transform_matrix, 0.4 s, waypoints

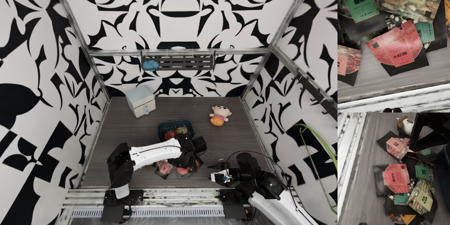R 82 -137 151, 22 80 -55, 90 4 42, 42. L 130 -1 129, 2 -3 -100, -21 -98 2, 0. Camera -124 71 883, 63 -1 -78, -1 -100 0
right matrix: -0.365 0.905 0.220 0.082 0.594 0.044 0.803 -0.137 0.717 0.424 -0.553 0.151; gripper: 0.042
left matrix: 0.977 -0.214 0.019 0.130 -0.213 -0.977 -0.026 -0.001 0.024 0.022 -0.999 0.129; gripper: 0.000

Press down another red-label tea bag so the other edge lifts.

right matrix: -0.423 0.745 0.515 0.077 0.813 0.060 0.580 -0.121 0.401 0.664 -0.631 0.125
left matrix: 0.735 -0.673 -0.077 0.139 -0.675 -0.718 -0.168 -0.006 0.058 0.176 -0.983 0.121
